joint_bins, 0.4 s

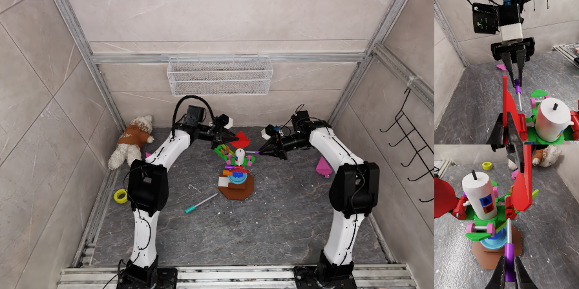R joints 7 116 101 -60 -57 -71, 417 -121 205, 6 85 -52, 100 -8 -1, 10. L joints -18 123 109 -26 69 48, 444 -10 256, -4 -97 -23, -98 8 -15, 2. Camera -122 67 897, 64 -1 -77, -1 -100 0

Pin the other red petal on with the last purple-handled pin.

128 128 128 128 128 128 0 128 128 127 129 128 128 0
